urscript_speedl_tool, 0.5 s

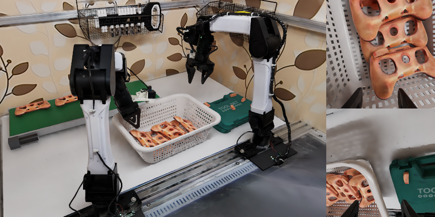R 138 462 981, -16 98 -8, 95 18 27, 55. L -109 536 776, 32 95 -3, 39 -16 -91, 44. Camera 634, 0 52 85, 100 1 0

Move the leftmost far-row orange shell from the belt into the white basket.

speedl(in_tool([-0.034, 0.054, 0.013, -0.15, -0.15, -0.47]), a=5) # right
rq_move(112) # right
speedl(in_tool([-0.022, -0.027, -0.126, 0.27, 0.19, -0.25]), a=5) # left
rq_move(132) # left
